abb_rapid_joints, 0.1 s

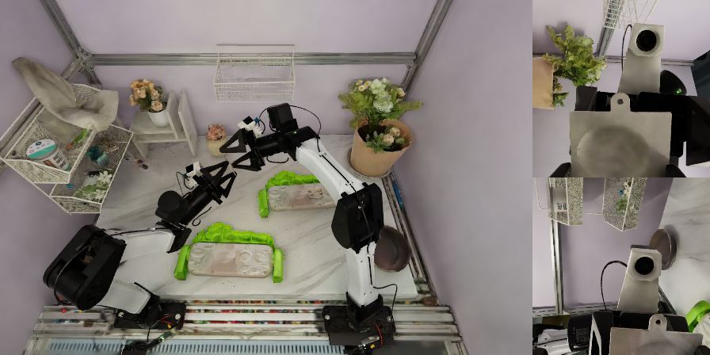R joints 28 118 113 -36 -67 45, 369 70 302, -17 95 -26, 17 -23 -96, 87. L joints -27 84 28 72 18 -101, 341 77 275, 68 -68 25, -9 26 96, 53. Camera -139 -46 894, 59 2 -81, 2 -100 -1
T_ROB_R: MoveAbsJ [27.9,117.8,113.2,-35.5,-66.8,44.7], vmax, fine, tool0;
T_ROB_R: g_MoveTo 87.0;
T_ROB_L: MoveAbsJ [-26.9,84.3,28.4,72.0,18.0,-100.5], vmax, fine, tool0;
T_ROB_L: g_MoveTo 53.3;

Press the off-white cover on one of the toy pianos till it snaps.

T_ROB_R: MoveAbsJ [25.5,121.4,119.1,-46.5,-68.7,40.3], vmax, fine, tool0;
T_ROB_R: g_MoveTo 87.6;
T_ROB_L: MoveAbsJ [-27.1,84.5,28.7,73.1,19.5,-100.3], vmax, fine, tool0;
T_ROB_L: g_MoveTo 37.8;
